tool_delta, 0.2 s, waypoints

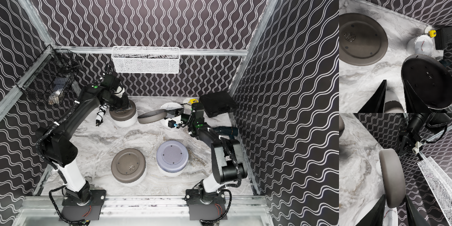R 1 668 521, -91 17 38, 6 -85 53, 39. L -215 653 554, 33 87 38, 93 -37 4, 33. Camera 885, 2 78 62, 100 -3 0

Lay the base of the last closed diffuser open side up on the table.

R511512508487499447486 L494512510498503500501
